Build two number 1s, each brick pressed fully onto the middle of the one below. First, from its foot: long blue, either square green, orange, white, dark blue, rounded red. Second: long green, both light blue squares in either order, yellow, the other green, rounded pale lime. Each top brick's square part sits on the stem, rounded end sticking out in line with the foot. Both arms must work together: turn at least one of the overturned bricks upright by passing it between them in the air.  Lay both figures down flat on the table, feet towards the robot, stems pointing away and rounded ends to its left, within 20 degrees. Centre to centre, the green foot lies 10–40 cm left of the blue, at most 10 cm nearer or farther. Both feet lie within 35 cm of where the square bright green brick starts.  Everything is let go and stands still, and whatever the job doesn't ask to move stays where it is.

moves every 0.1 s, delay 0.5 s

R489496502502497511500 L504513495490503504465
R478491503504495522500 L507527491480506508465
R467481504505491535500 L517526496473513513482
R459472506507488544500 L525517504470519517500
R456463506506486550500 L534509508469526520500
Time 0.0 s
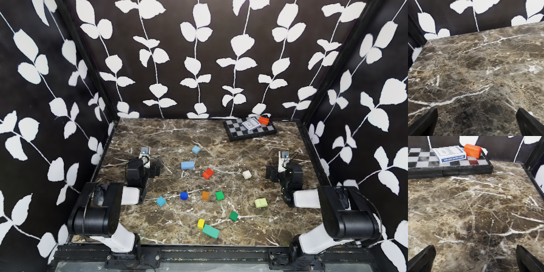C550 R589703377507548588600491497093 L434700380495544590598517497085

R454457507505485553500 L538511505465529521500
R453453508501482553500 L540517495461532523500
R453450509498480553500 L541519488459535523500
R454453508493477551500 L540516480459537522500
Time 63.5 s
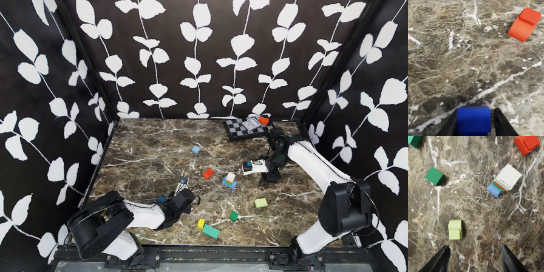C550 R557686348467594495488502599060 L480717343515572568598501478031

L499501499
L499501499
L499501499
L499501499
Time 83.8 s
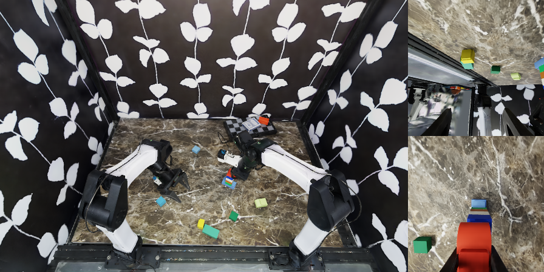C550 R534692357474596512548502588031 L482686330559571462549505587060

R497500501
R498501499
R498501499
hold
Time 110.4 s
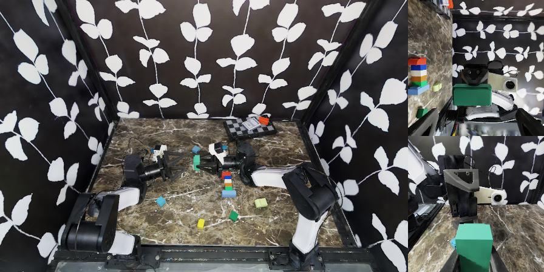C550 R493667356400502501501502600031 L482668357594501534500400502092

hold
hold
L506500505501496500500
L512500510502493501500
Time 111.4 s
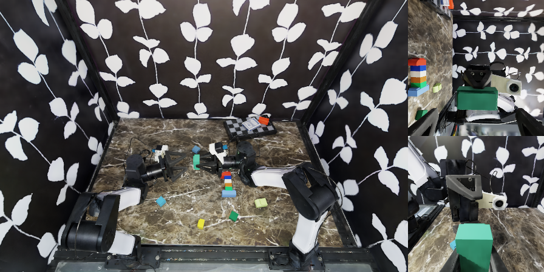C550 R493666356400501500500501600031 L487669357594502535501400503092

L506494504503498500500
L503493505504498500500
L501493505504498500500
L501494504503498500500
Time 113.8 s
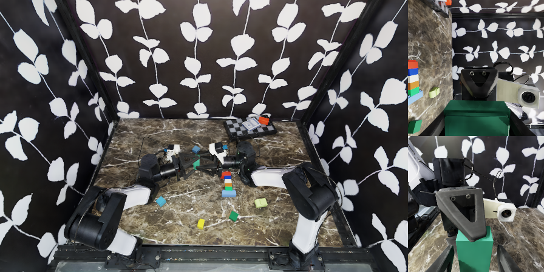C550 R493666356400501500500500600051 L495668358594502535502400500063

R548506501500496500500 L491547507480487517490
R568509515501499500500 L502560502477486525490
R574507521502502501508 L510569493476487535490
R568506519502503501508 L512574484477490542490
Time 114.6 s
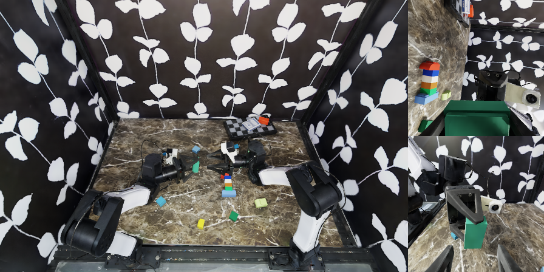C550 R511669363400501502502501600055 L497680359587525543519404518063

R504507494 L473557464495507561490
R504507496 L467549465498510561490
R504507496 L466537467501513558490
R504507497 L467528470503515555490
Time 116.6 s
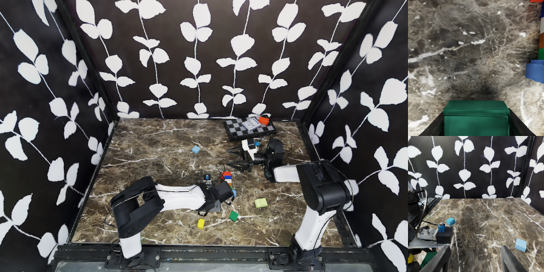C550 R525672366400501504504502600059 L504717334502594533600498499063

hold
hold
hold
hold
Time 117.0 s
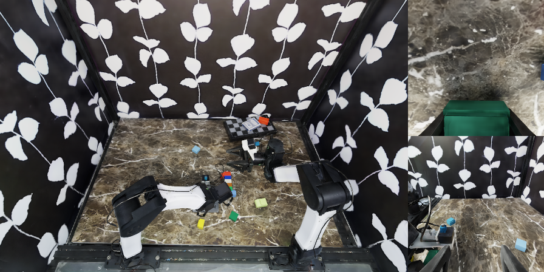C550 R525672366400501504504502600059 L502718334499594533600501500063

hold
L502502500
L502505500
L501505500
L501504500
L501502500501500499531
L501502500501500499531
L501502500501500499526
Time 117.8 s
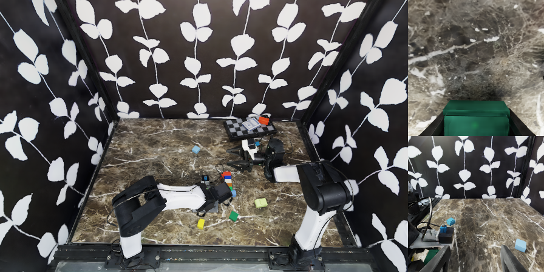C550 R525672366400501504504501600059 L502718333498595532600502500063

L502502500
L502501500
hold
hold
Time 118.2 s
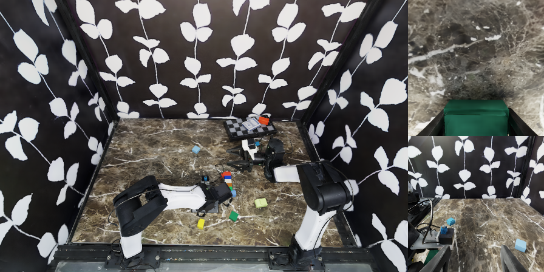C550 R525672366400501504504501600059 L502719333498595532600502500092

R497492512501507503500 L492493496497500504500
R493485525503514506500 L482485493495501508500
R482481535503518510500 L488461497495506507500
R472482542503519513500 L498436504496512503500
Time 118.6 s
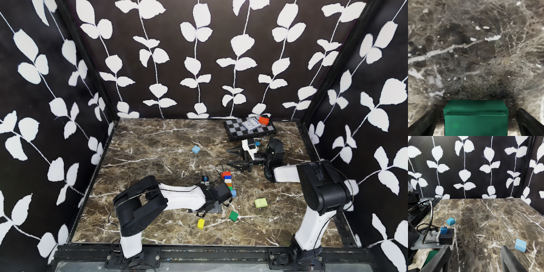C550 R525672366400501504504501600059 L502719334498594533600502500092

R467491540500516513500 L496423516500524495466
R469497536498513512500 L485426519502534491466
R478501528498510509500 L453456510500540495481
R484504521498507507500 L435483500498544499500
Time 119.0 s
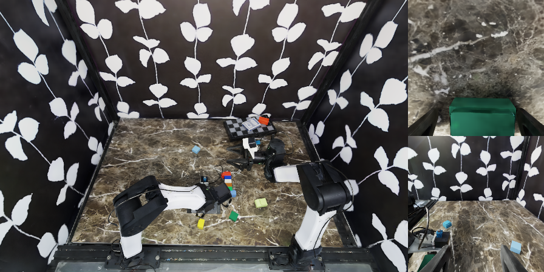C550 R522667371401495513513497599059 L499716332492595530600509498092

R492506514498505504500 L429506490497545502500
R495507510498504503500 L438509489499546499500
R497507507498503502500 L448508490501543496500
R497507507498503501500 L453507492503539494500
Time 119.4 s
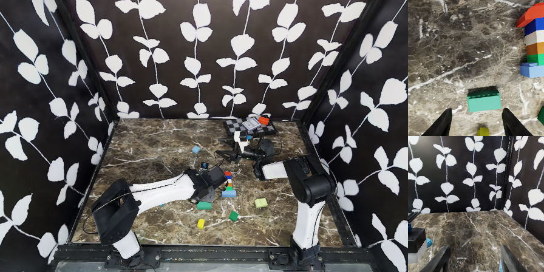C550 R513665378403487521521498598059 L494696341507593535598500479059

R497508506497502501500 L462507497506528494500
R497509506497502501500 L468507502508519494500
R497508505497502501500 L487510499505514494500
R498506503 L500512496502512494500
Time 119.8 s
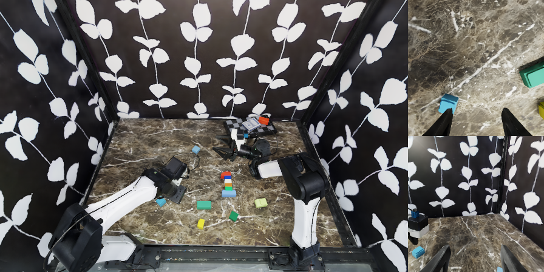C550 R512664380404484523524498597059 L465700338511596526587503450058

L510507498502510494500
L512501501502507494500
L511496504504505494500
L510494505504504494500
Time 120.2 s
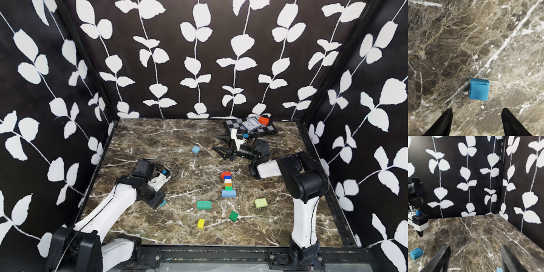C550 R511666381404484525525501597059 L449706336516596523580502439058

L510494504503504494500
L510494503503504494500
L509494503503503495500
L506495503502502497500
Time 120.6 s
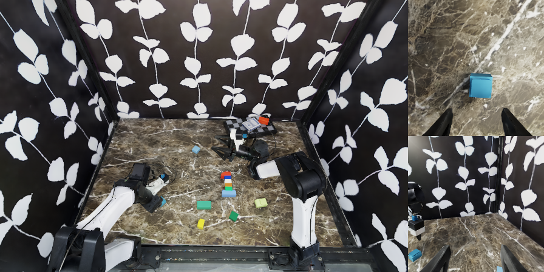C550 R511667382405483526526501597059 L449709334517596521576501435058

L504496502
L501498501
L500498501
L500498501
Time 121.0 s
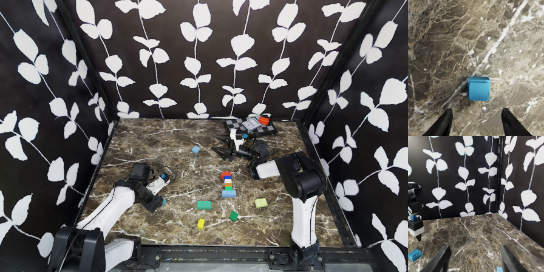C550 R511667382405483526526501597059 L451709334521595522574499433058

L500498501
L499499501
hold
hold
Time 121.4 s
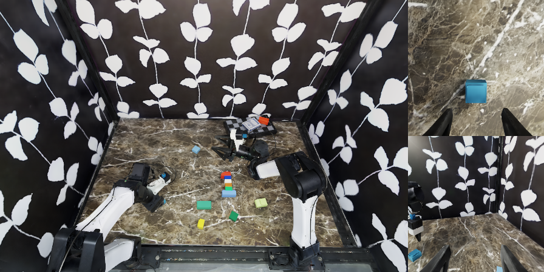C550 R511667382405483526526501597059 L451708335523595523574498432058

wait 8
L502504509503499500500
L505509519507499499500
L506519517506500499500
L506529510502500500500
L504532499498500500500
L503530496497499500500
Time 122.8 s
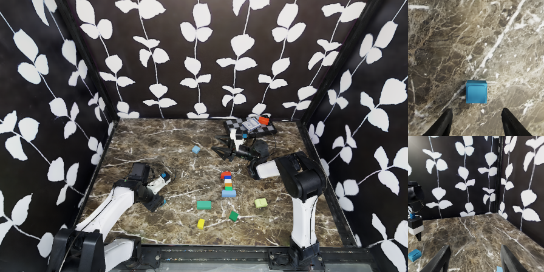C550 R511667382405483526526501597059 L451708335523594524574499432058

L501522496498499500500
L500519494497499500500
L500514494
L500511494
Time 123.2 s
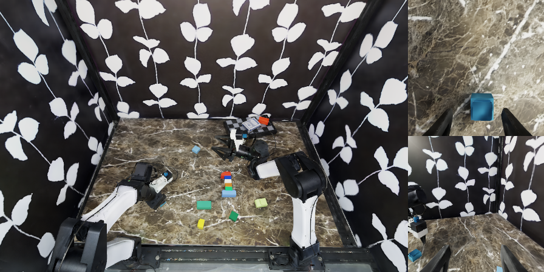C550 R511667382405483526526501597059 L453713339524594526572501431058

L499509494
L499509493
L499509493
L499509493
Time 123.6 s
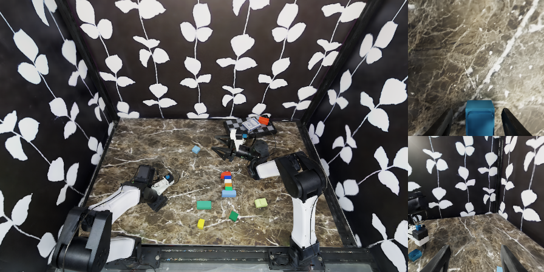C550 R511667382405483526526501597059 L454717339523594524572500431058

L499508494498499501460
L500505496499499500460
L500502499500499500462
L500501499500499500471
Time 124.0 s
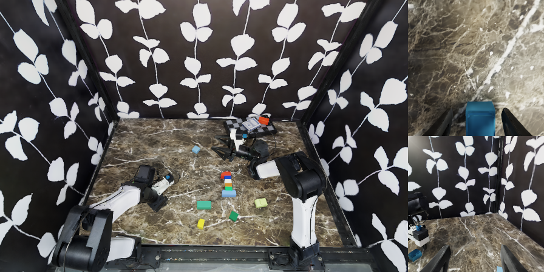C550 R511667382405483526526501597059 L454718338523594524572500431058

L500501498499500501471
L500502498499500501471
L499501498
L499501498
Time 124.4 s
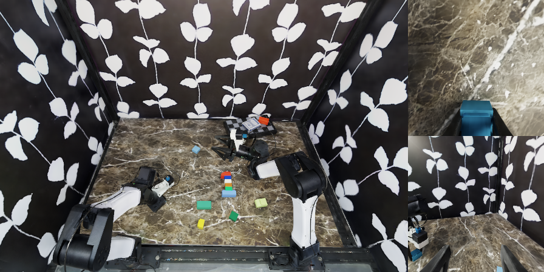C550 R511667382405483526526501597059 L454719338523594524573499432031

L499501497
L499501498
L499501498
L499501498
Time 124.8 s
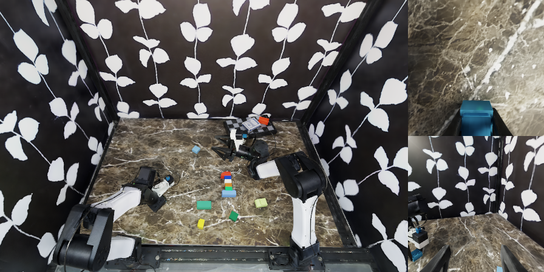C550 R511667382405483526526501597059 L454719338523594524573499432031

L499501498
L499501498
L499501498
L499501498
L499501498
L500501498
L500501498
hold
L499492492497500500490
L499484485493501501490
L524474490497513500490
L551465501503525499490
L575465507507536496490
L583469506506540495490
L585476501503541496490
L586478498502542496490
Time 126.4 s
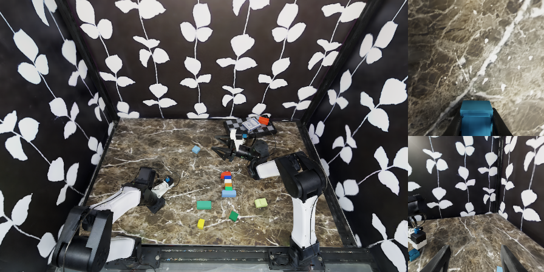C550 R511667382405483526526501597059 L456717332522596515568496427031

L583480505505535492490
L579482512507528489490
L550494508505517491490
L528503505502510493490
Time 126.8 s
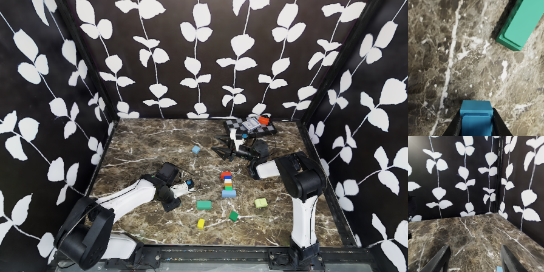C550 R511667382405483526526501597059 L481711332525597505531497405031

L514501503502505494490
L512497504502504493490
L512494505502503493490
L512493505502503493490
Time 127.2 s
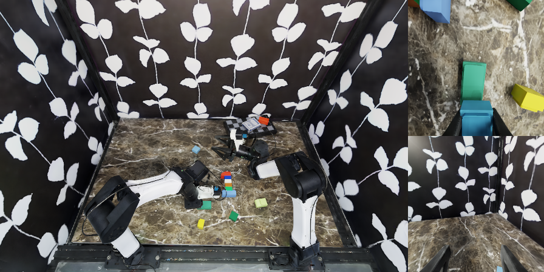C550 R511667382405483526526501597059 L500710332527596499505497400031

L513493505502502493490
L513493505502502493490
L511493504502502493490
L509494503501502495490
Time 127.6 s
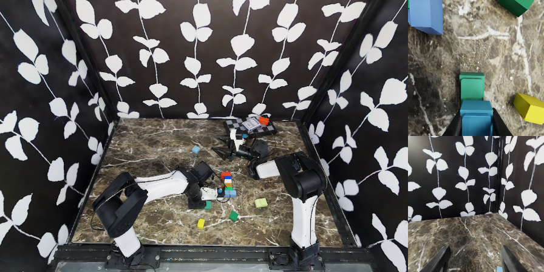C550 R511667382405483526526501597059 L500712331526596498503497400031

L505495502501501497490
L503496502
L501497502
L501497502
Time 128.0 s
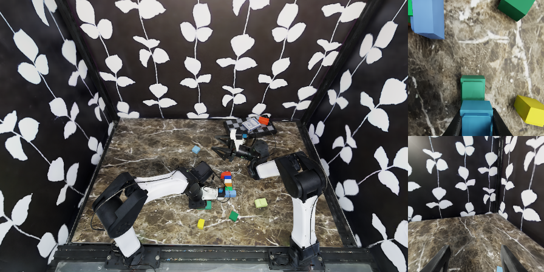C550 R511667382405483526526501597059 L502712332530595498501498400031

L501497502
L501497502
L501497502
L501497502
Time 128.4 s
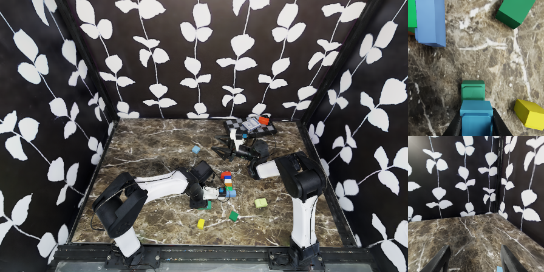C550 R511667382405483526526501597059 L503711332532595498500498400031

L501497502
L500498502
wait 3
L499502501
L498505503501500499490
L498508503
L498508502
L498508499
L497509496
L496509495
